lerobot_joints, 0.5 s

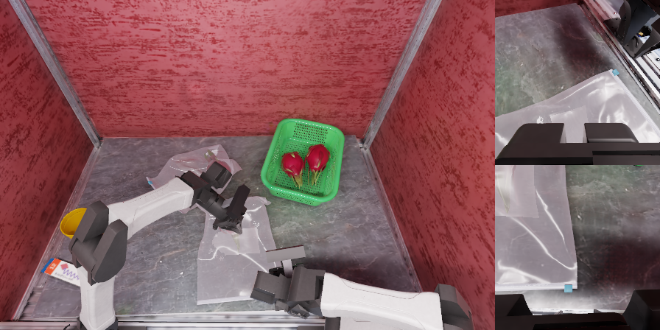R joints 73 59 42 -67 29 62, 89 -185 78, 49 -5 -87, 12 -98 13, 40. L joints -39 114 90 -45 46 62, 275 -42 92, -27 -71 -65, -94 34 1, 0. Camera -119 -61 886, 64 -1 -77, 0 -100 1
{"right_j1.pos": 72.7, "right_j2.pos": 58.7, "right_j3.pos": 41.7, "right_j4.pos": -66.7, "right_j5.pos": 29.1, "right_j6.pos": 62.1, "right_grip.pos": 54, "left_j1.pos": -39.0, "left_j2.pos": 114.1, "left_j3.pos": 89.7, "left_j4.pos": -45.3, "left_j5.pos": 45.8, "left_j6.pos": 61.5, "left_grip.pos": 0}

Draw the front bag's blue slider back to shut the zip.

{"right_j1.pos": 77.3, "right_j2.pos": 60.0, "right_j3.pos": 41.1, "right_j4.pos": -67.7, "right_j5.pos": 30.2, "right_j6.pos": 68.3, "right_grip.pos": 55, "left_j1.pos": -39.0, "left_j2.pos": 114.1, "left_j3.pos": 89.8, "left_j4.pos": -45.3, "left_j5.pos": 45.8, "left_j6.pos": 61.5, "left_grip.pos": 0}
